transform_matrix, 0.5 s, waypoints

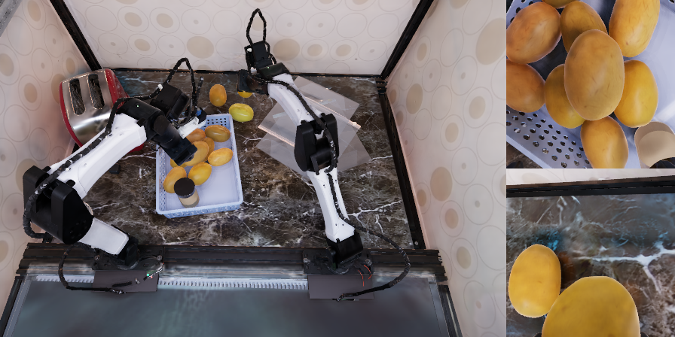R 575 -25 129, 57 31 -76, 13 -95 -29, 48. L 285 162 175, 27 -9 -96, -71 -69 -13, 81. Camera -180 -44 940, 46 -1 -89, 1 -100 2
right matrix: 0.811 0.130 0.571 0.575 -0.064 -0.950 0.307 -0.025 0.582 -0.285 -0.762 0.129; gripper: 0.048
left matrix: 0.650 -0.712 0.266 0.285 -0.719 -0.690 -0.089 0.162 0.246 -0.133 -0.960 0.175; gripper: 0.081

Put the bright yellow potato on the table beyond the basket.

right matrix: 0.767 0.009 0.642 0.618 -0.222 -0.935 0.277 -0.042 0.603 -0.355 -0.715 0.077; gripper: 0.006
left matrix: 0.643 -0.719 0.263 0.290 -0.714 -0.687 -0.132 0.153 0.276 -0.103 -0.956 0.177; gripper: 0.082
